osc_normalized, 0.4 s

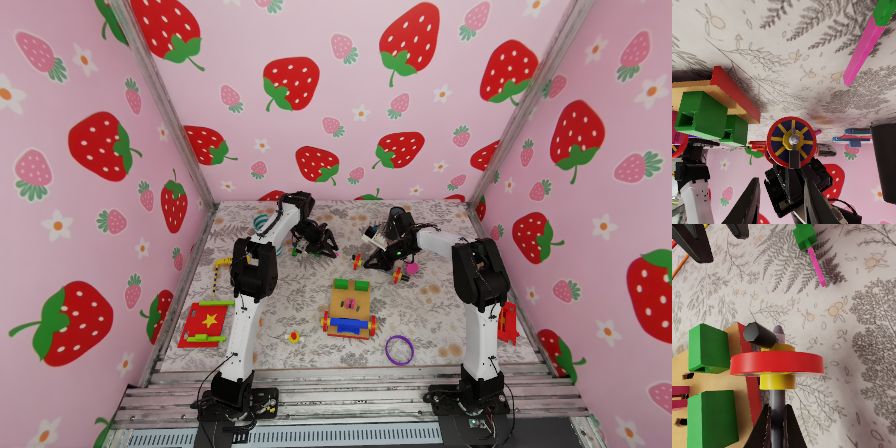R 397 -68 59, -2 77 -64, 83 -34 -45, 10. L 421 52 105, -18 -69 -70, 97 -25 0, 29. Camera -132 66 863, 67 -2 -74, -2 -100 1

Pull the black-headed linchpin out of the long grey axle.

[0.045, 0.087, -0.011, 0.003, -0.004, 0.088, 1.00, 0.000, 0.000, 0.000, 0.000, 0.000, 0.000, 0.41]
